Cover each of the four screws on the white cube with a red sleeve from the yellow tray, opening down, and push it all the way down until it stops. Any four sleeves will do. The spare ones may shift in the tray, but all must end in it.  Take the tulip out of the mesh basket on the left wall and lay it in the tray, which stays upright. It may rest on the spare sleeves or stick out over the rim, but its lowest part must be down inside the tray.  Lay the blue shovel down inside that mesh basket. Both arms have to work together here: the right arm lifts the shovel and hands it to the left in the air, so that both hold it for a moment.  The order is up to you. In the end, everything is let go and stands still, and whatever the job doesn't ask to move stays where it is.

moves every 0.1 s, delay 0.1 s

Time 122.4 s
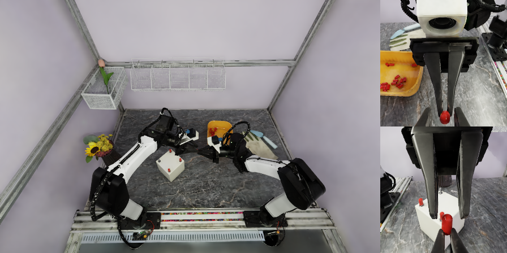C551 R508667344401512502502503600009 L507665348588548497497500400022

L499507499498498502500
L499507499498498502500
L499506500
L499503500
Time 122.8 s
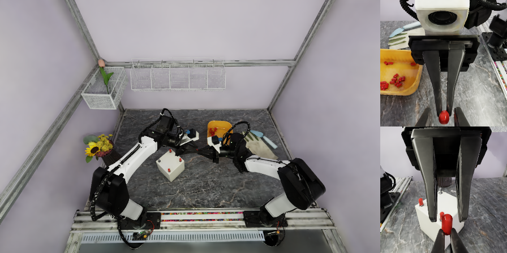C551 R508667344401512502502503600009 L506666347587549497498498400022

hold
hold
hold
hold
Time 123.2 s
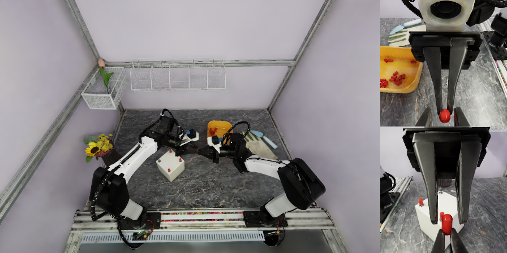C551 R508667344401512502502503600009 L506667348587550498499498400022

hold
L499498500
L499498500
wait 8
L500498499
L501498500
L501498500
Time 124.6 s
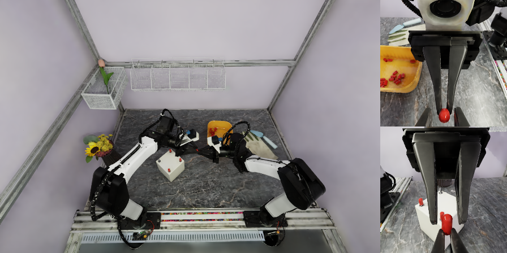C551 R508667344401512502502503600009 L506667347587550498499498400022

L500498500
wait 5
L501499500500501499495
L501499500500501499495
L501499500500501499491
L501499500500500499492
L501499500500500500493
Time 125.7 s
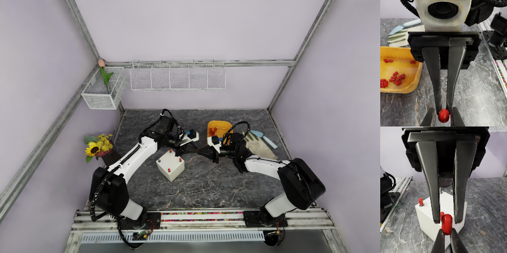C551 R508667344401512502502503600009 L506667347587550497498498400010

L501499501500500500495
L500499501500500500495
L500499501500500500495
L500500501500500500495
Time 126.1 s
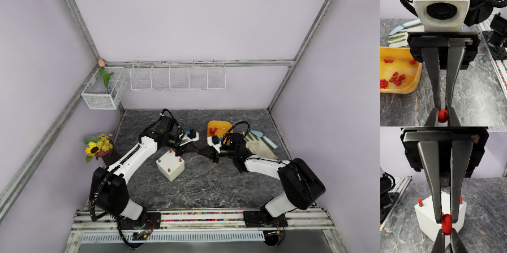C551 R508667344401512502503503600009 L506666347587550497498498400008

L501500500500500500506
L500500501
hold
hold
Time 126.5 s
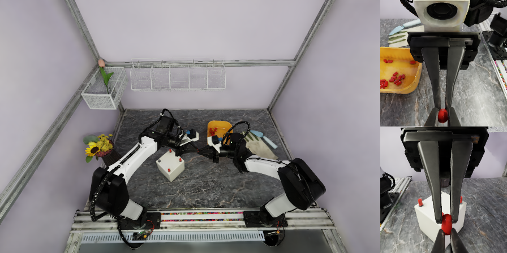C551 R508667344401512502503503600009 L506666347587550497498498400008

hold
R500501499500500500514
R500501499500500500513
R500501499500500500508
L500503499
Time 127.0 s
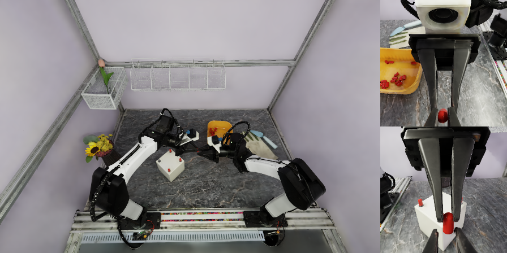C551 R508667344401512502502503600021 L506665347587549498498499400008

L500503499
L500503499
R504502500 L500503500
R507503500 L500503500
R516505499 L500503500
R525506498 L500503499
R533504505499503498515 L490505499498496501500
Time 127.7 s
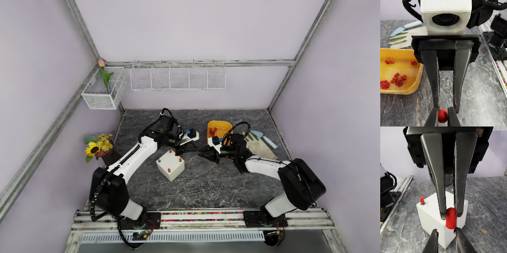C551 R511668343401513502502505600021 L506665348587549498498499400008

R535503509499505495515 L481506498498492503500
R538504513497506492508 L471506497497488505500
R540509514495508490500 L464501498499485506500
R542510516493508488500 L461501498499483507500
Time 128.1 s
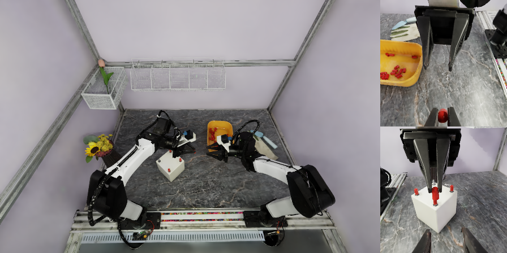C551 R523668348402517510511505599035 L500667347586551503506497400008

R529508510494505491500 L471504498498487506500
R529508509494505491500 L472508498496486507500
R533510509493506491500 L469509498496485507500
R540508513493508489500 L461510497496482508500
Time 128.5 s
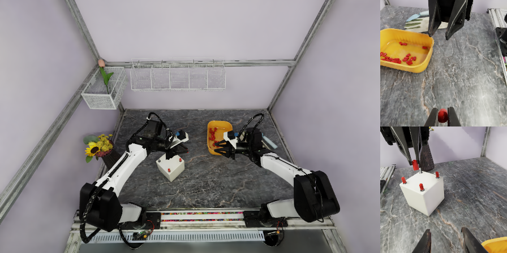C551 R533671353405527517520508598035 L492668346583554514518496402008

R533504510495506492500 L469507497497486507500
R531505508495506491500 L470507497497486508500
R534509508493507490500 L468510497495485508500
R541509513492509489500 L460512497495482509500
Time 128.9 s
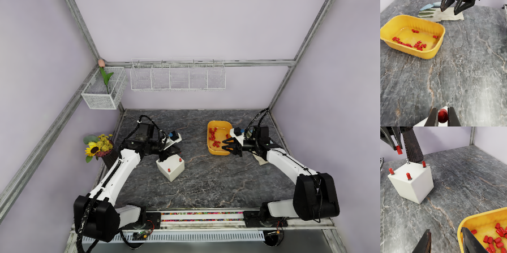C551 R543671358410535524529510595035 L483668346578558524531497405008

R534509511494507491500 L468509496496486507500
R533514510492506491500 L469509495496486507500
R535517509490507490500 L468510495495485507500
R541514514490509489500 L461511494495483508500
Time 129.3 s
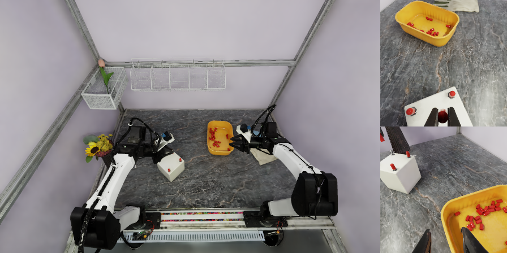C551 R554672363416544530538510592035 L473669345571562533544497410008

R533511510492507491500 L469509494496486507500
R532512509492507491500 L470510494496487507500
R535513509491508491500 L469511494495486508500
R543512514491510490500 L462512494495484508500
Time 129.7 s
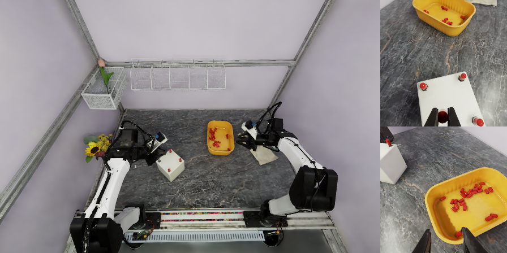C551 R564673368423553535547509588035 L464670344564565541556497417008

R535511511492508492500 L471509494496487507500
R533511510491507492500 L478512493496490506500
R535512510490508491500 L483514494496492506500
R542512514490509490500 L483516494496491506500
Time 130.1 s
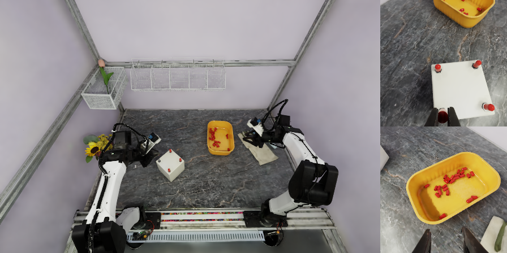C551 R575675374432561540556509583035 L458672343556569546565498424008

R535511509492508492500 L485512496497492505500
R534512508491508492500 L491512497498494504500
R536513508491508492500 L496513499499496504500
R543512514491510491500 L500517499499496503500
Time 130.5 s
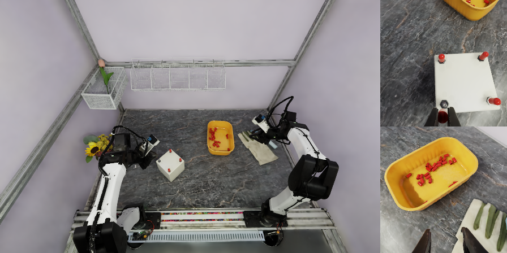C551 R585676379442569543564506577035 L455676342553571546568497427008

R535512510492508493500 L499512500500496503500
R535512509491508492500 L498506501501497503500
R537512509491509492500 L496501503502497503500
R544512513490511491500 L496501502501497503500
